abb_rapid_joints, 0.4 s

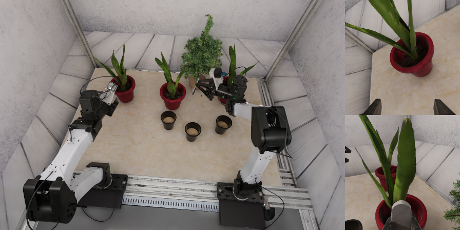R joints 8 107 58 46 -61 -1, 433 -96 240, 36 93 -1, 93 -36 -2, 18. L joints 1 53 35 -8 -1 30, 327 315 227, 91 3 -42, -18 -87 -46, 55. Camera -174 -5 881, 55 3 -84, 7 -100 1
T_ROB_R: MoveAbsJ [8.4,106.6,58.1,46.3,-60.9,-0.5], vmax, fine, tool0;
T_ROB_R: g_MoveTo 18.3;
T_ROB_L: MoveAbsJ [0.7,52.7,35.4,-8.3,-1.3,29.7], vmax, fine, tool0;
T_ROB_L: g_MoveTo 54.5;

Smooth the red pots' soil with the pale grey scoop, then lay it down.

T_ROB_R: MoveAbsJ [16.1,113.8,65.9,46.9,-52.4,0.0], vmax, fine, tool0;
T_ROB_R: g_MoveTo 4.2;
T_ROB_L: g_MoveTo 54.4;
